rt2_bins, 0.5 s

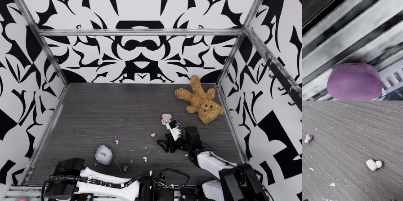R 257 -131 88, 46 75 -48, 66 -65 -39, 73. L -28 -47 59, 0 0 -100, -60 -80 0, 77. Camera -116 -61 891, 62 -1 -78, 0 -100 1

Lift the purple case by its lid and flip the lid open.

0 128 128 128 128 128 128 56 128 129 117 129 128 130 47
